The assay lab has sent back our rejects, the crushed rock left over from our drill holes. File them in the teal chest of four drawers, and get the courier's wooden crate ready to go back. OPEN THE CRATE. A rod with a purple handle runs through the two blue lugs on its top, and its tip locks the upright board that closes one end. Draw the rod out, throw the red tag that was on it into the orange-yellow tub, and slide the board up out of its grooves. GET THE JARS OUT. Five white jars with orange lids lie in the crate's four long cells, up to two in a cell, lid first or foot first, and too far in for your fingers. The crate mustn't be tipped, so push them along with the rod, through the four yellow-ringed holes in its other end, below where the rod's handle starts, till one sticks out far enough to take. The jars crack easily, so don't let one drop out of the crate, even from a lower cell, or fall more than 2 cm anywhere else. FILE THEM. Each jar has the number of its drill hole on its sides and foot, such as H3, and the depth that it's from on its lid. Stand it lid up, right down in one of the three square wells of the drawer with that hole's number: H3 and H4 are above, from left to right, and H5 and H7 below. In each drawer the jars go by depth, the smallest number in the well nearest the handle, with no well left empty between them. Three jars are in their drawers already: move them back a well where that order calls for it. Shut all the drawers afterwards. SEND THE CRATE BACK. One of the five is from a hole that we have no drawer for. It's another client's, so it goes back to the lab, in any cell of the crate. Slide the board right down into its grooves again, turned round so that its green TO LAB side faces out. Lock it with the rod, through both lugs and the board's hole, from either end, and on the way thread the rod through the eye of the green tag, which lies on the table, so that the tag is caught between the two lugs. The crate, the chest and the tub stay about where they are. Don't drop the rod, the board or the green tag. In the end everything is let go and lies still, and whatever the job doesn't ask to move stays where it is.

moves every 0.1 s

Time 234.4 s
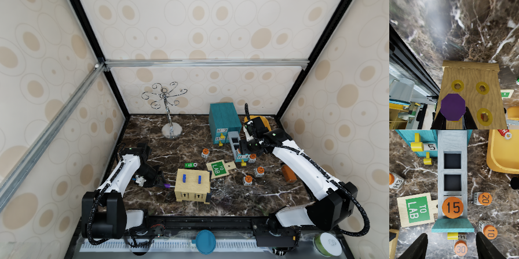C550 R567673360495590544600501510058 L467694322554583486507512599017

R508511474507505500508
R509509472508506500505
R508505475510506502500
R508507480510506502500
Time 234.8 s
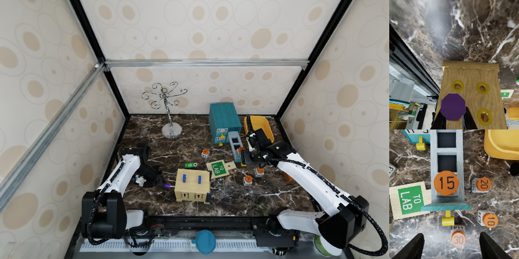C550 R571679350497589546600500507064 L467694322554583486507512599017

R511518475508506501500
R508512482506505501500
R507512483507504503500
R506514483509504504500
